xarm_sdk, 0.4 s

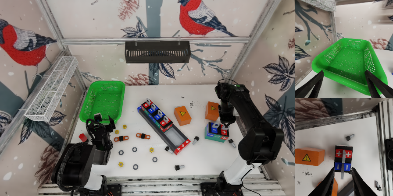R 300 -366 181, -7 -33 -94, -99 17 1, 36. L 354 340 135, 94 32 -12, 32 -95 -2, 90. Camera -111 72 887, 64 -1 -77, -2 -100 0
right.set_servo_cartesian([300.2, -366.2, 180.8, 179.2, -19.5, -99.5])
right.set_gripper_position(338)
left.set_servo_cartesian([354.0, 340.3, 134.6, -169.9, -83.3, 8.8])
left.set_gripper_position(850)

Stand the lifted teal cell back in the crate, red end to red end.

right.set_servo_cartesian([303.7, -361.6, 180.8, 173.2, -12.6, -75.9])
right.set_gripper_position(342)
left.set_servo_cartesian([354.0, 340.3, 134.7, -170.1, -83.3, 8.9])
